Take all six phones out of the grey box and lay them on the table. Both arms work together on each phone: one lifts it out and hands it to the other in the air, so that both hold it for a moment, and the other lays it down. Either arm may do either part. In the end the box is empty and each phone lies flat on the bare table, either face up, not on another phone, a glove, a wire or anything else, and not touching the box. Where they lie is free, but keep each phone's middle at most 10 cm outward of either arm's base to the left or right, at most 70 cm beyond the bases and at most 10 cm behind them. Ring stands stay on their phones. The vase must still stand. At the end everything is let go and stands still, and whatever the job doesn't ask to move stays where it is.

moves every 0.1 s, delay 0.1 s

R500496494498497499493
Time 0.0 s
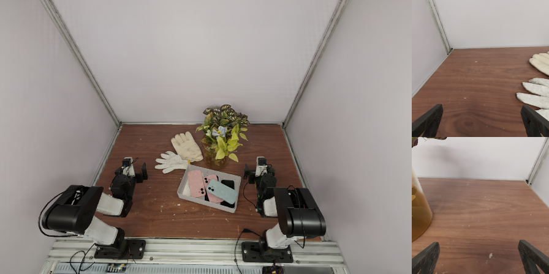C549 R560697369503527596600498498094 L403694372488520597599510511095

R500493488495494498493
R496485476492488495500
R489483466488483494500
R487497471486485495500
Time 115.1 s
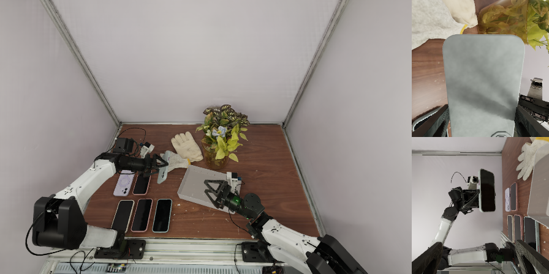C549 R495669328415499552499600501087 L446677357576562522564423496075

R501511501497500497500 L470517521495502514490
R501511501497500497500 L469519521494502514490
R501511500497500497500 L469520522494501514490
R501511500498501498500 L478517512494501510490
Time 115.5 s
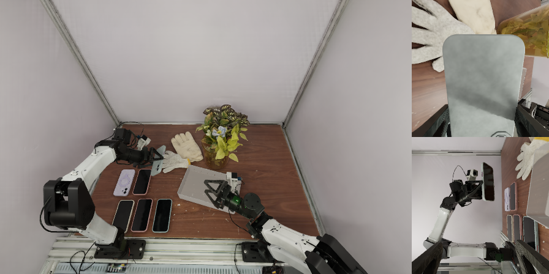C549 R495670328414500552500600500087 L435680369564574522576436495075

R501510500498501498500 L478519512494501510490
R501510500 L477521513494501510490
R501506501 L472523522494500512490
R501506501 L476521515494500509490
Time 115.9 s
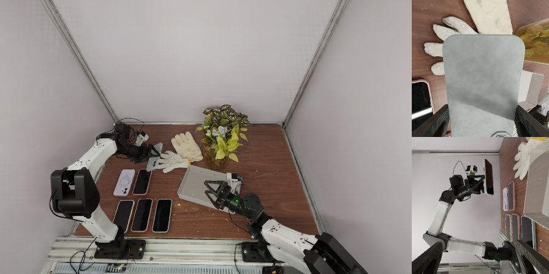C549 R495671328414500552500600500087 L428685377554581522584445495075

R501507501 L477523514494500510490
R501508501 L477525514494500511490
R501507501 L475528518494499512490
R501504501 L472533519494499514490
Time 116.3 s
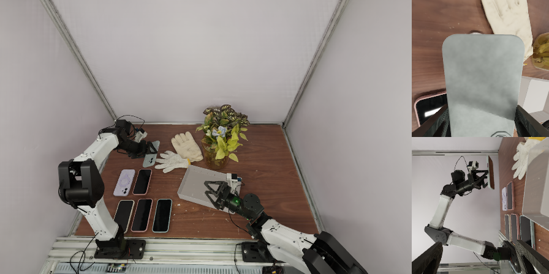C549 R495673328414502552501600499087 L422690385544587523590456494075

R500502501 L470535519494498516490
L475530515495499514490
R501502501 L475531515495499516490
R501502501 L474533516496499519490
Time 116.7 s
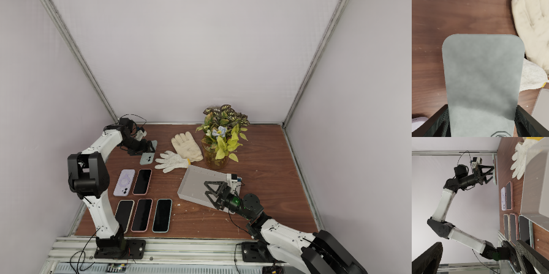C549 R495673328415502552501600498087 L415697391532592522595469495075

L480527512496499515490
L481530510496498516490
L484529508497498516490
L488525507497499514490
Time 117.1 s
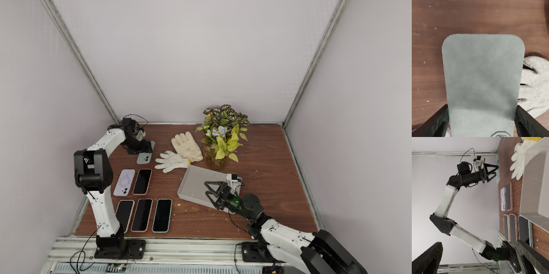C549 R495673328415502552501600498087 L409704396516596522599485497075

L490525506497499512490
R500501500 L490524505497498511490
L491522504498498509490
L493521502497499506490
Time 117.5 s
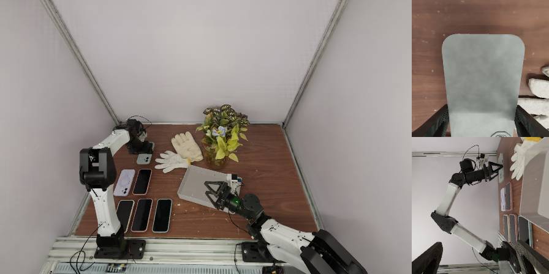C549 R496674328415502552501600498087 L406710399503597522600497496075

L495520499497499503490
L497521497496499502490
L498522495496499501490
L498524493495499501490
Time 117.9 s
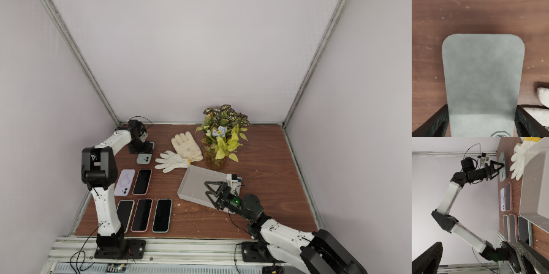C549 R496674328415502552501600498087 L406711401501597524600499497075

L499523491495499501490
L499524490494499501490
L499524489494499500490
L499522490494499500490
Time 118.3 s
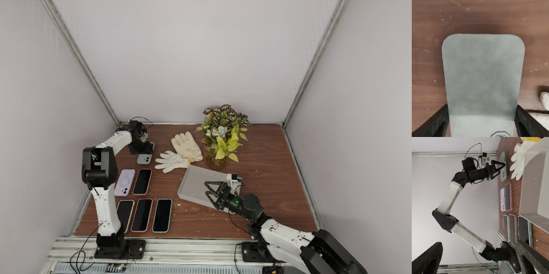C549 R496674328415502552501600498087 L406713402501597525600500497075

L499520489494499500490
L499519489494499500490
L500519489494499500490
L500519489493499500490
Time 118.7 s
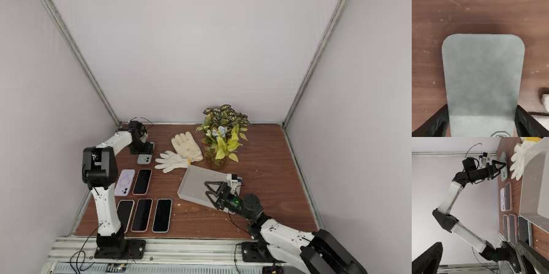C549 R496674328415502552501600498087 L406714402501597525600500497075

L499516490494499500490
L499511492495499500490
L499504494497499500490
L499502494
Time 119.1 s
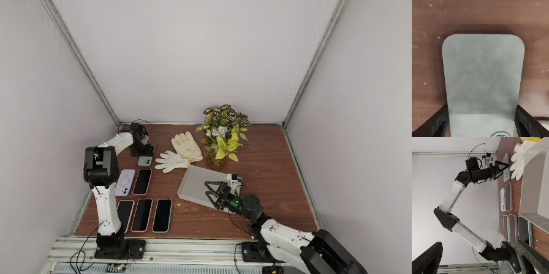C549 R496674328415502552501600498087 L406717401501598522600500497075

L499502494
L499502495
L499502495
L500502496
L500502496
L500502496
L500501496
L500501496
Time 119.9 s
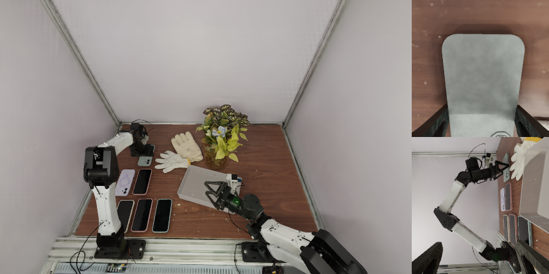C549 R496674328415502552501600498087 L405717401501598522600500498075

L500501496
L500501496
L500501496
L500501496
L500501496
L500501497499500500514
L500501497499500500513
L500501497499500500511
L500496507
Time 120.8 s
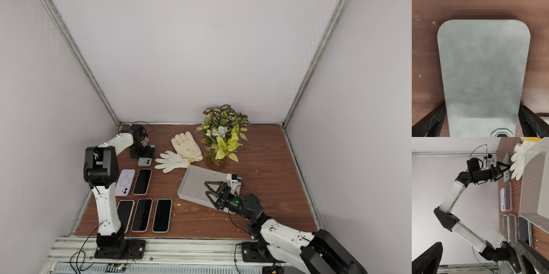C549 R496674328415502552501600498087 L405719398500598518600500498087

L500496507503500500500
L501496507503500500500
L500488507
L500480506
L500464505503500500500
L500449507505500500500
L500437508506500500500
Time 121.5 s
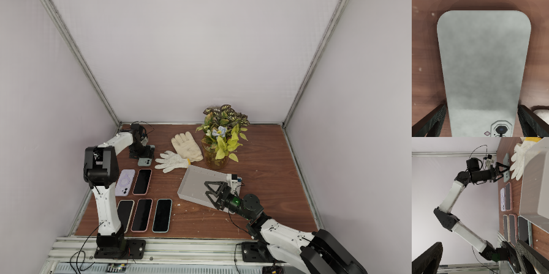C549 R496674328415502552501600498087 L405715396500599515600500498087

L500430507506500500500
L500446506506500500500
L500466503504500500500
L500484500
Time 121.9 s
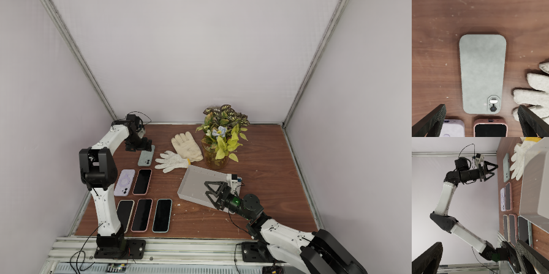C549 R496674328415502552501600498087 L405701398500598518600500498087

L500489503
L500488507505500500500
L500488508505500500500
L500488509505500500500
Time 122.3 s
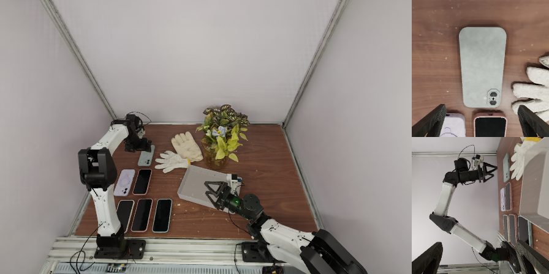C549 R496674328415502552501600498087 L405701396500599516600500498087

L500488508505500500500
L500490506504500500500
L500494503
L500497503
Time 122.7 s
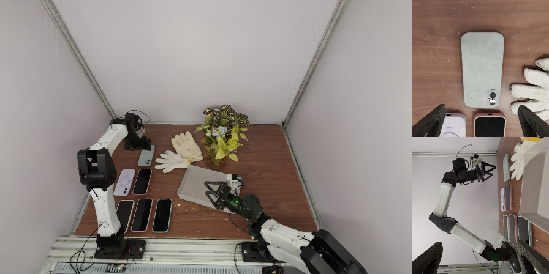C549 R496674328415502552501600498087 L405698398500598519600500498087

L500500502
L500500502
hold
hold
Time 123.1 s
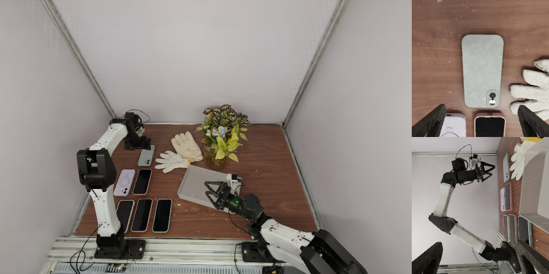C549 R496674328415502552501600498087 L405698398500598520600500498087

hold
hold
hold
hold
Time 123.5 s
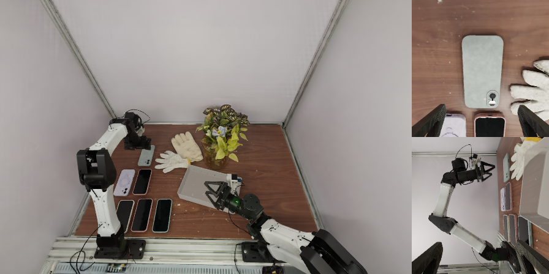C549 R496674328415502552501600498087 L405698398500598520600500498087

hold
hold
hold
hold
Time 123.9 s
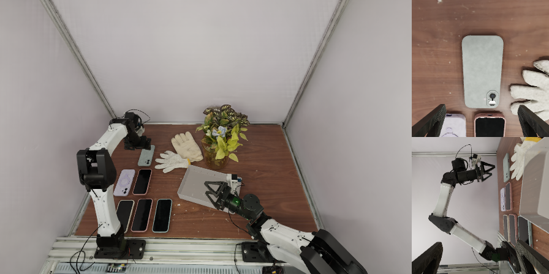C549 R496674328415502552501600498087 L405698398500598520600500498087

hold
hold
hold
hold
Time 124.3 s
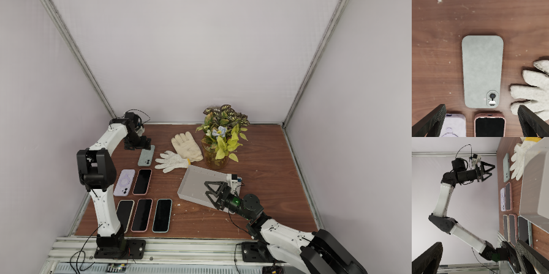C549 R496674328415502552501600498087 L405698398500598520600500498087

done
